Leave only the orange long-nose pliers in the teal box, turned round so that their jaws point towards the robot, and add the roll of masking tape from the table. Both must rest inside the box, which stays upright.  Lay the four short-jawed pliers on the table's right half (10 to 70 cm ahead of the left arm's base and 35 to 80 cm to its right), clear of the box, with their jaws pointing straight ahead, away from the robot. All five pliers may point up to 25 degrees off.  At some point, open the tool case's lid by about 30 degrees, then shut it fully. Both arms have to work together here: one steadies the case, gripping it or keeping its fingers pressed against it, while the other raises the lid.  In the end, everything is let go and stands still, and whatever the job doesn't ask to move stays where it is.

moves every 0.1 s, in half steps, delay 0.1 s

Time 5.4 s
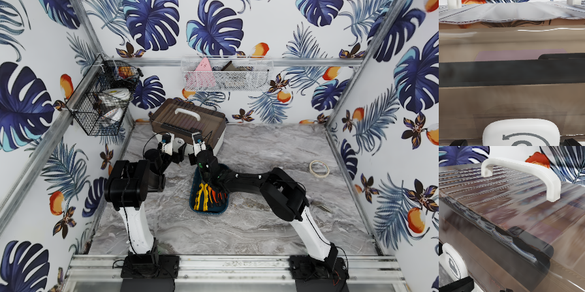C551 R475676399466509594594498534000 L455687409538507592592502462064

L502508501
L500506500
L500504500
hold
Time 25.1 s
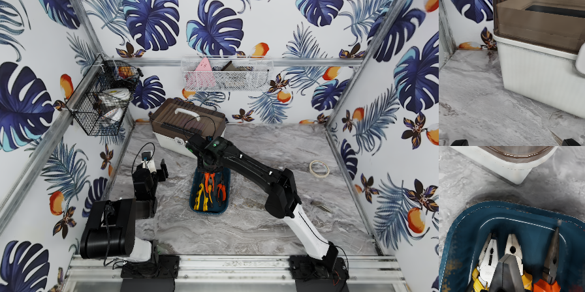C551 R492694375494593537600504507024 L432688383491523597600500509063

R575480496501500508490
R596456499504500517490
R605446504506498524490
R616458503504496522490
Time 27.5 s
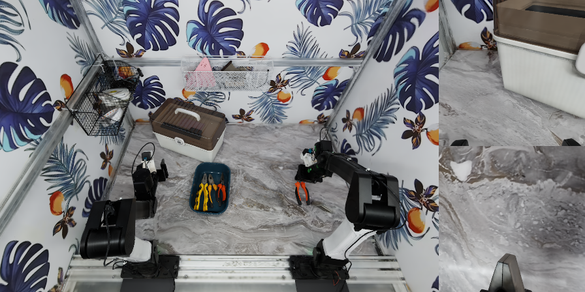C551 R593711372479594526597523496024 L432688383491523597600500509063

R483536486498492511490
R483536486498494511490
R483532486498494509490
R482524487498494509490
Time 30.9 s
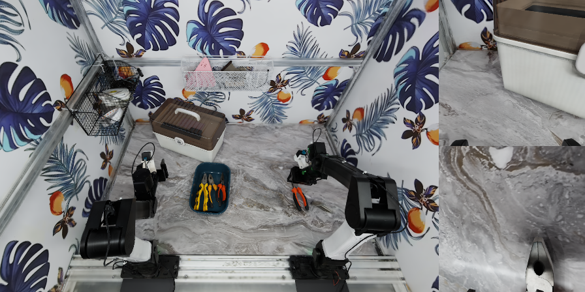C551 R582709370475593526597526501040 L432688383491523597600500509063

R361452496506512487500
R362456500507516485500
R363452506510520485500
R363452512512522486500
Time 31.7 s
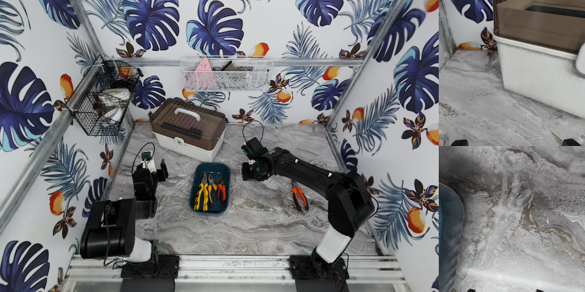C551 R529697367483593532598517504040 L432688383491523597600500509063

R365500503509520481500
R371514502509518481500
R381522500509518481500
R401526502509516481500
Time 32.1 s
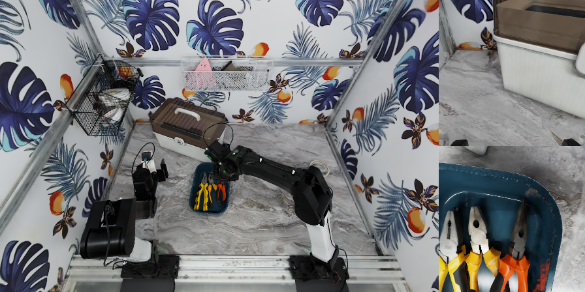C551 R502696367488593536599512501040 L432688383491523597600500509063

R414526502509514481500
R450538509505512478500
R475548513503510479500
R507550514500508479500
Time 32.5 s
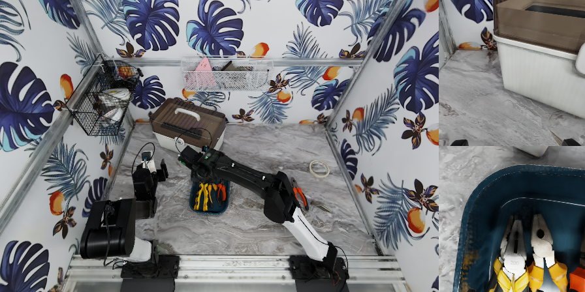C551 R484701368492592539600509498040 L432688383491523597600500509063

R518542513500506482500
R521524510502504486500
R513510509505504488500
R509504511507504492500
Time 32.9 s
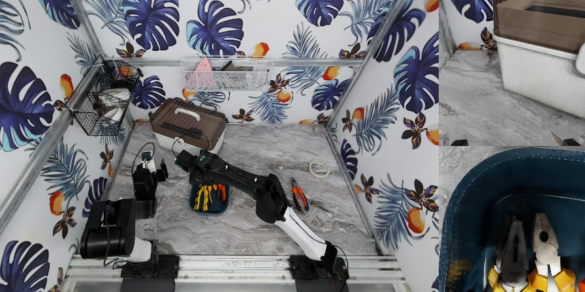C551 R484706368498593536600503497040 L432688383491523597600500509063

R509504511507504492500
R511510509505502491500
R511510509505502491500
R509508508504502493500
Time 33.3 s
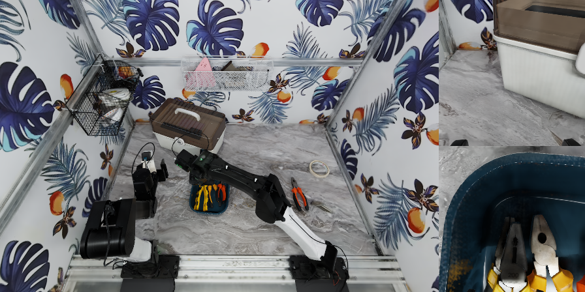C551 R484706368499593537600503496040 L432688383491523597600500509063

R506506505502502494500
R503502503
hold
hold
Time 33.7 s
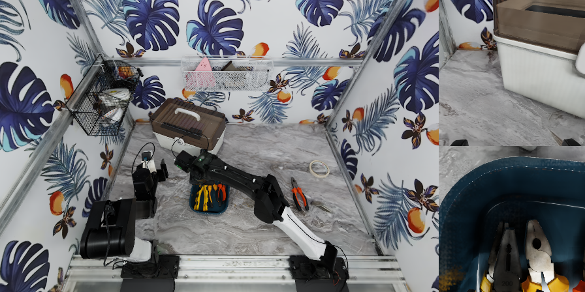C551 R485707369502592539600500496040 L432688383491523597600500509063

hold
hold
R500506500503504500500
R502516501504508498500
R503522503503508497500
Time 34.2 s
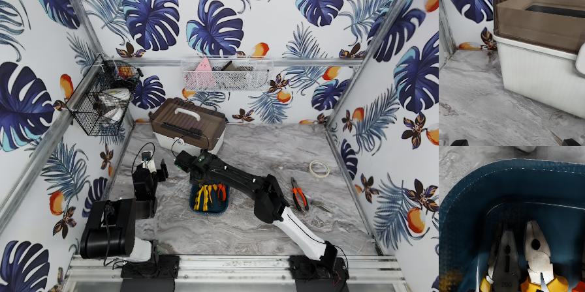C551 R485707370502592539600500494040 L432688383491523597600500509063

R505530504501508496500
R502534507501504496500
R501530508
R498522511
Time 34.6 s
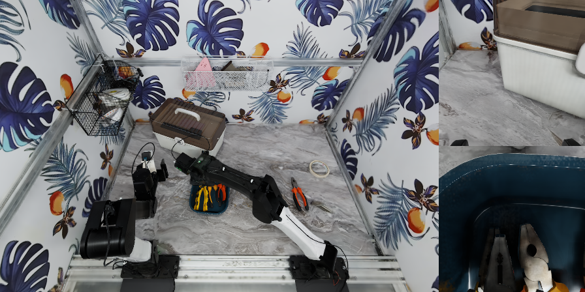C551 R486710370506592540600497491040 L432688383491523597600500509063

R497520513
R498526511
R501530508
R503528505
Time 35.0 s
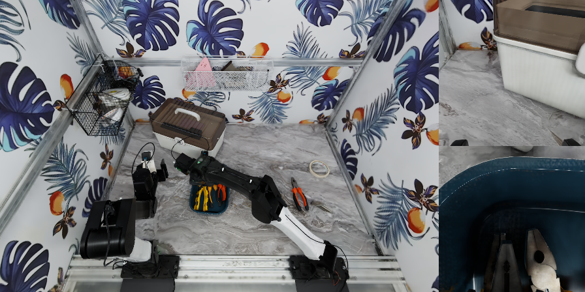C551 R485712371505591541600499491040 L432688383491523597600500509063

R506522505
R505518504
R506516505
R506516502
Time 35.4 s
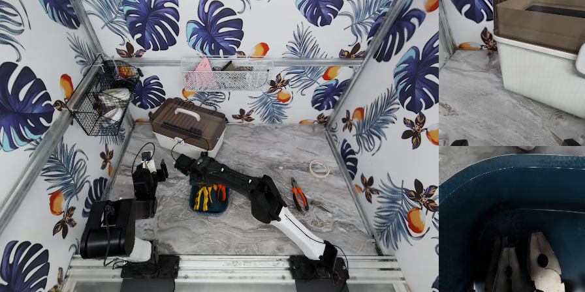C551 R485713371505591541600499491040 L432688383491523597600500509063

R506516502
R506514502
R503510503
R502504501
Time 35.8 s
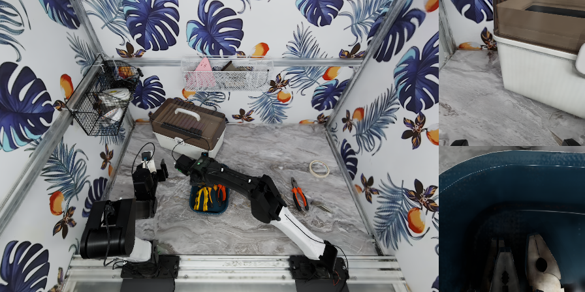C551 R485715372505591541600498491040 L432688383491523597600500509063

hold
hold
hold
R500498500500500500460
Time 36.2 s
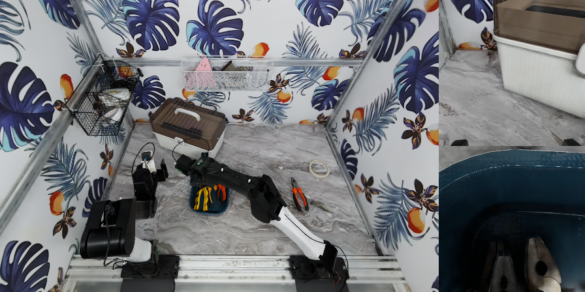C551 R486715372506591540600498491040 L432688383491523597600500509063

R500498500500500500461
R500500500500500500474
R501500498500500500474
R501498498500500500474
R500486503499500504490
R499472507501500508490
R501452511500500513490
R503432515500500518490
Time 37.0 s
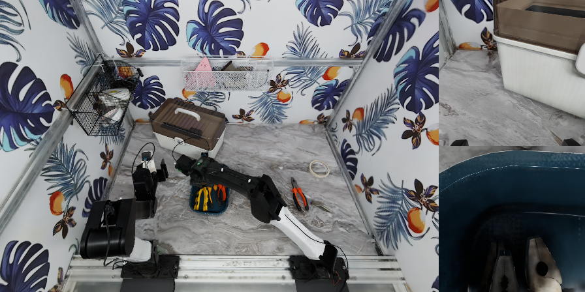C551 R486715372505591540600498491027 L432688383491523597600500509063

R518408513498502517490
R531384510500502516490
R538366509503500515490
R537358503503500515490
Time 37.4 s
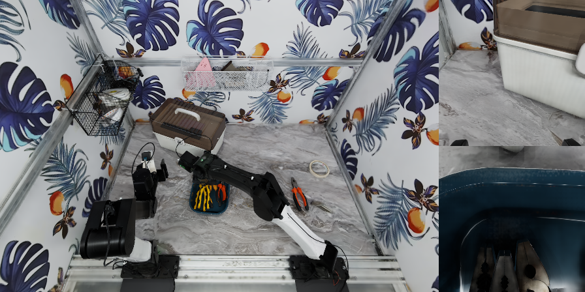C551 R488714373504593537600499491027 L432688383491523597600500509063

R521370497504498517490
R508388494504496517490
R499414492503496515490
R495428493503496515490
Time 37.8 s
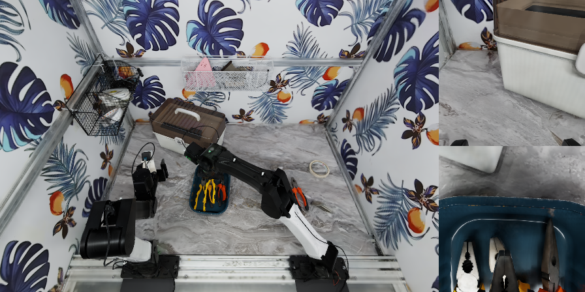C551 R494703374504593536599500490027 L432688383491523597600500509063

R493430496504498514490
R493430499505498515490
R492430501505500515490
R489428504507500517490
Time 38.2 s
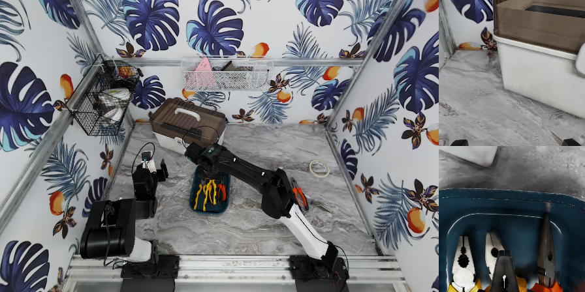C551 R495703373505594534600499490027 L432688383491523597600500509063

R489430504507500517490
R490440505508500515490
R495460503505500510490
R496488502
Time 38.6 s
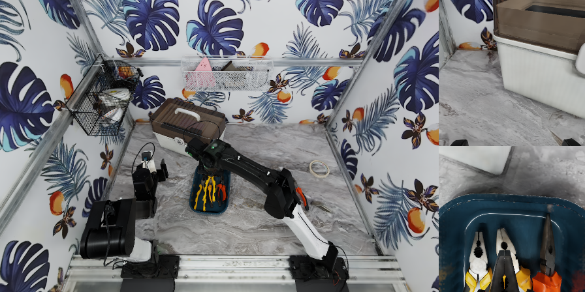C551 R494695373498593537599505491027 L432688383491523597600500509063

R496512502
R500522500
R500522500
R500520500
R500520500
R500520500
R500520500
R500518500
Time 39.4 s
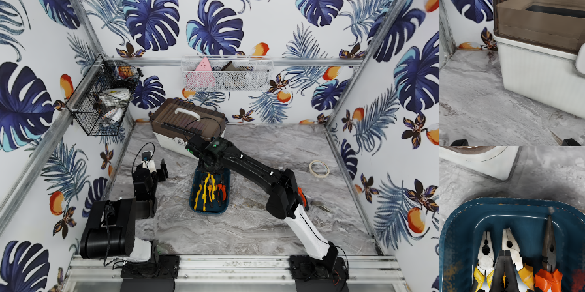C551 R493692373497593538599508491027 L432688383491523597600500509063

R500512500
R500506500
hold
hold
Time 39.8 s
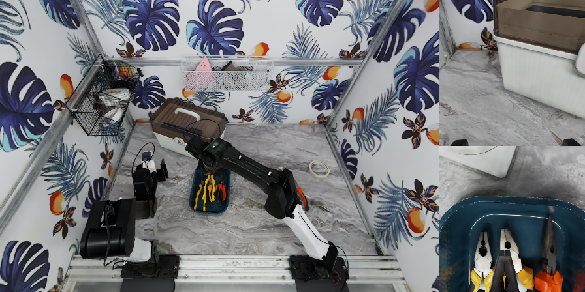C551 R493694373498593537599506491027 L432688383491523597600500509063

hold
R513500500
R528502501
R558500500501498498490
R578472501506496502490
R598442508511494509490
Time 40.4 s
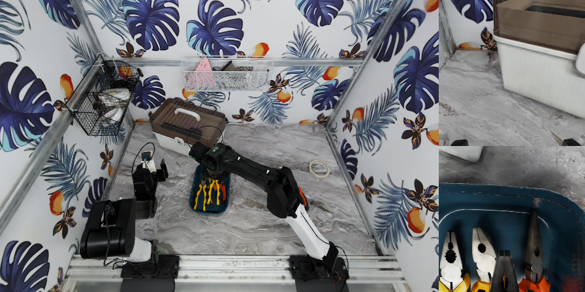C551 R501704371505595532600498490027 L432688383491523597600500509063

R609432512514494512490
R619448512515492510490
R621470509513490506490
R617492508510488503490
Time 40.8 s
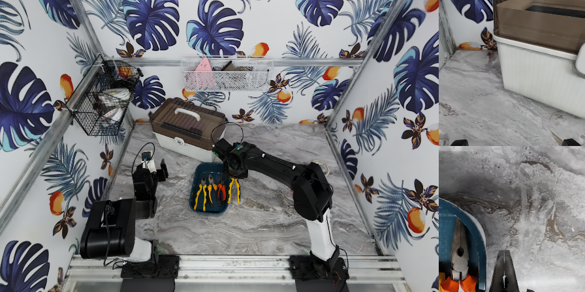C551 R522700372505594533599499490027 L432688383491523597600500509063

R610500507509486502490
R606504509510486503490
R604504508510486503490
R601506508510486503490
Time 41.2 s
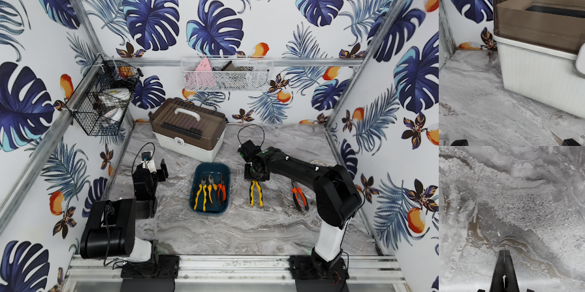C551 R542704371507595532600496491027 L432688383491523597600500509063

R599506511511486502490
R587506512511484502490
R577504511511484502490
R560502513511484502490
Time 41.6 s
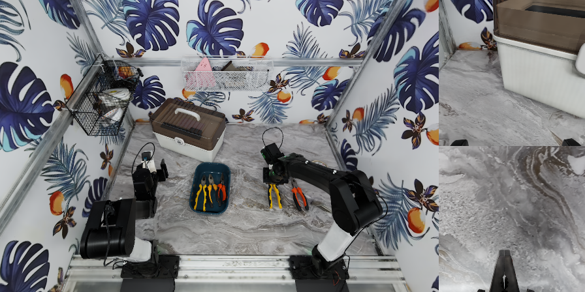C551 R564710370507595532600494493027 L432688383491523597600500509063

R549500513511486502490
R531500513510488503490
R519502511510488503490
R508504509510490503490
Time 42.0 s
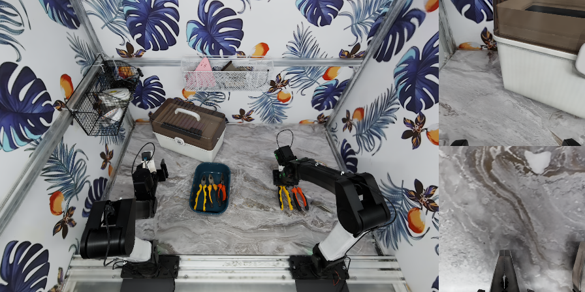C551 R574714370507594532600494496027 L432688383491523597600500509063

R502506510510492503490
R499508510509494505490
R498512511509496505490
R497514510507496504490
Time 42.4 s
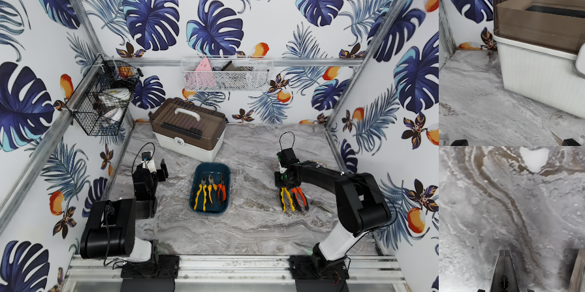C551 R575717370506594534600494499027 L432688383491523597600500509063

R495518506505498504490
R493512505
R495508503
R495502503
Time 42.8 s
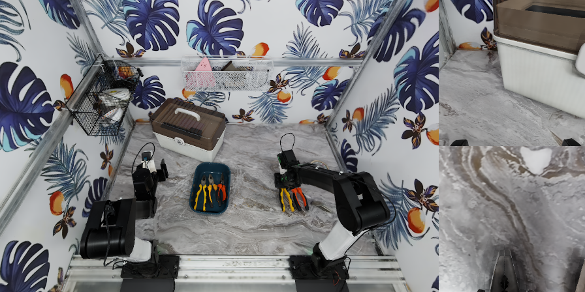C551 R575719371505593535600495499027 L432688383491523597600500509063

R495502503
R496502502
R496502502
R497502500
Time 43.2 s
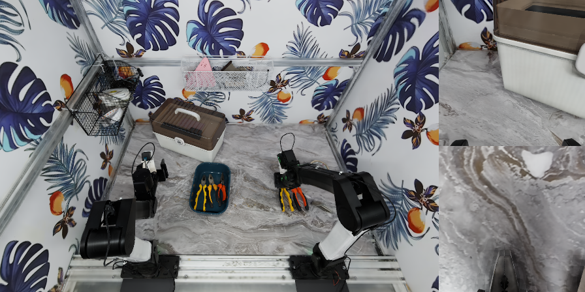C551 R575719371505593536600495499027 L432688383491523597600500509063

hold
hold
hold
hold
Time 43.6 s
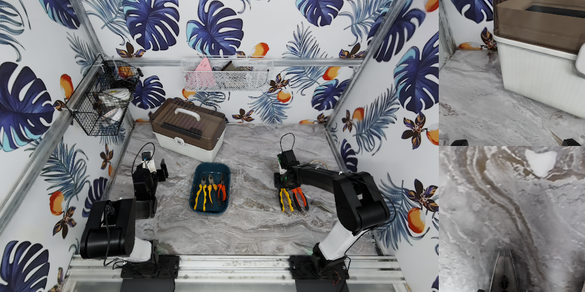C551 R575719371504593536600496499027 L432688383491523597600500509063

R500500500501498498514
R500500500501500498514
R500500500500500500512
R501502496
R501502493
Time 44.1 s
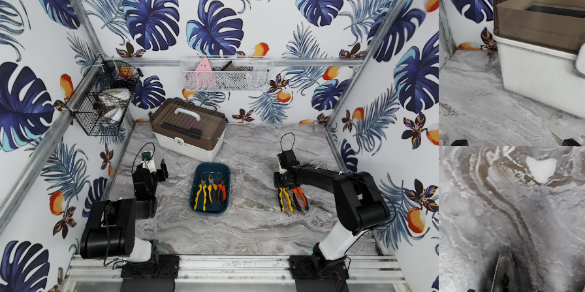C551 R574719372503593538600496500040 L432688383491523597600500509063

R502502494
R498490493
R492478493
R480454493497500503500
R466426500
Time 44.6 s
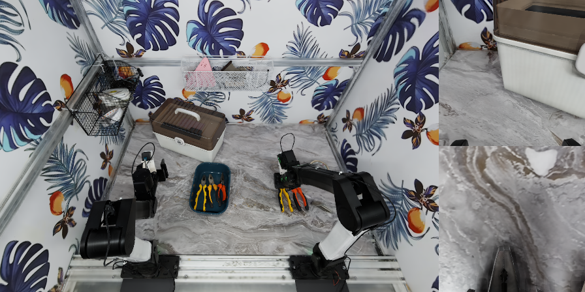C551 R575719371504594535600496500040 L432688383491523597600500509063

R429410502502504507492
R402412497501506508492
R376432485496508507495
R369448477493510508500
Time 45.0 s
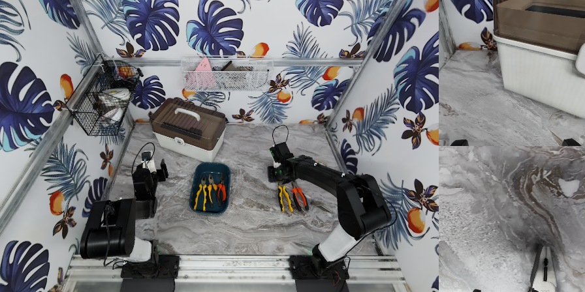C551 R562707373500593538600500502033 L432688383491523597600500509063

R366462474489514506500
R368470476488516505500
R368472479489518504500
R368472479490518505500
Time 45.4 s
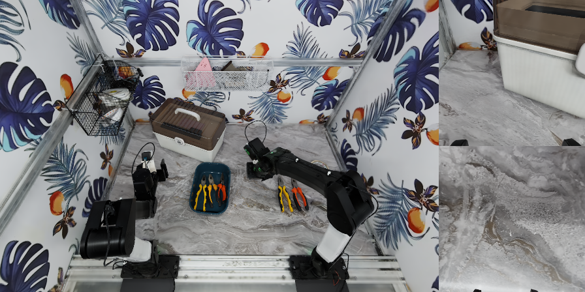C551 R538698371495593536600505502032 L432688383491523597600500509063

R365484479492516503500
R366498477492516503500
R368514479490516502500
R372526480492516501500
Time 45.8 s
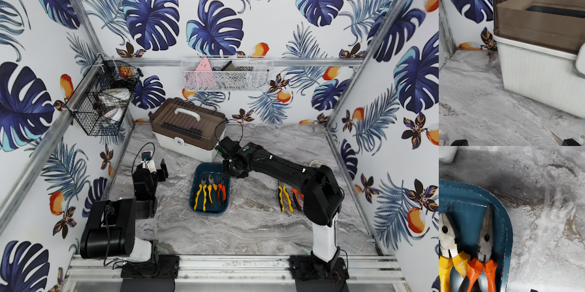C551 R512695369491593535599510500032 L432688383491523597600500509063

R385530483492514501500
R398530483493514499500
R426540491494512498500
R444550497495510496500
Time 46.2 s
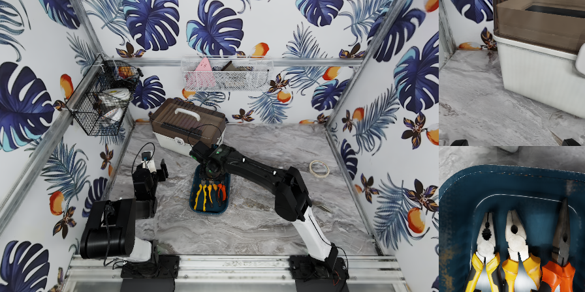C551 R491699368488594533599514496032 L432688383491523597600500509063

R476562503495508493500
R489566509498506493500
R497554510500506494500
R495540512
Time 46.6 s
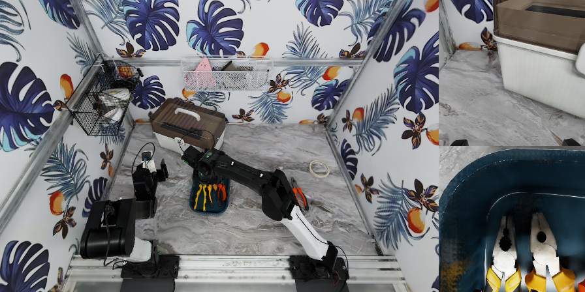C551 R486706369490595531599512494032 L432688383491523597600500509063

R498530509
R499526504
R502522501
R504522501
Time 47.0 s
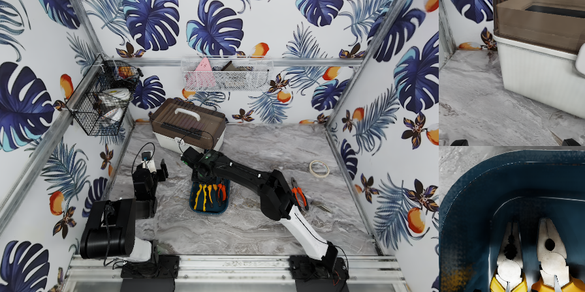C551 R484708370489594531599514494032 L432688383491523597600500509063

R504522501
R504522501
R504520498
R504512501
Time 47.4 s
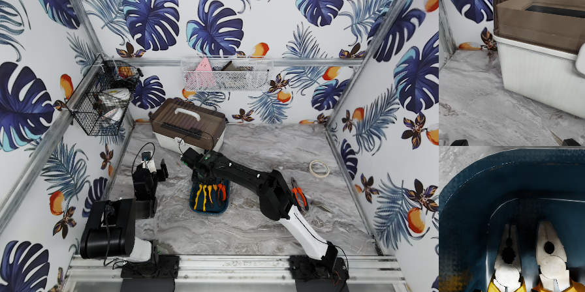C551 R484710370491594531599512492032 L432688383491523597600500509063

hold
hold
hold
R497508500499496504500
